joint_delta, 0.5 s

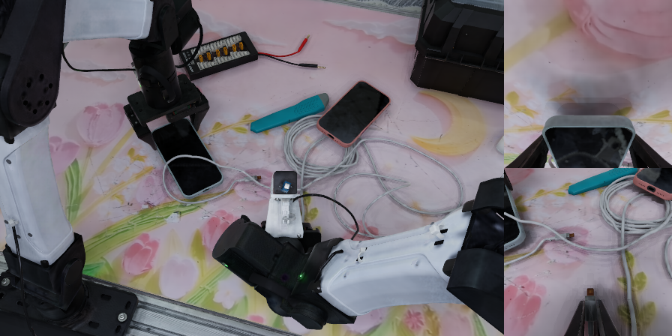R joints 77 107 46 4 43 49, 191 37 31, 73 24 -64, 27 -96 -4, 9. L joints -8 107 69 -56 3 -52, 311 251 36, -8 -7 -99, 70 -71 -1, 74. Camera -126 -15 720, 50 15 -85, 26 -96 -1

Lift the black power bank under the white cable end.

R499522487496512504491 L501503498503502501458
